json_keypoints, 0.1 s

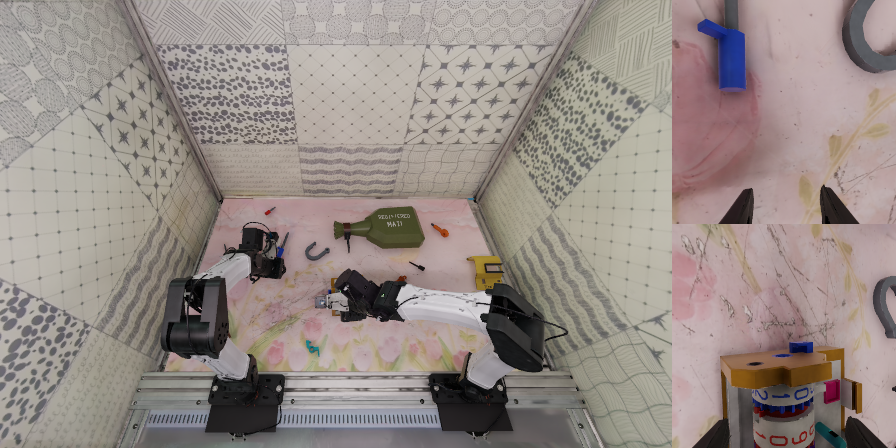R 223 38 93, 43 38 -82, 88 1 47, 67. L 349 261 53, 39 -26 -88, -21 -96 19, 40. Camera -128 62 882, 63 0 -77, 0 -100 0
{"right": {"points": [171.6, -8.2, 190.6, 184.8, 37.4, 72.0, 262.0, 38.1, 113.1]}, "left": {"points": [301.7, 291.6, 158.5, 342.4, 231.5, 58.3, 355.2, 289.5, 46.9]}}

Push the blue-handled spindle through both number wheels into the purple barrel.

{"right": {"points": [174.8, -23.4, 209.2, 181.0, 23.2, 90.3, 261.9, 14.6, 123.6]}, "left": {"points": [337.9, 289.7, 150.7, 397.8, 245.1, 52.1, 409.6, 304.0, 50.9]}}
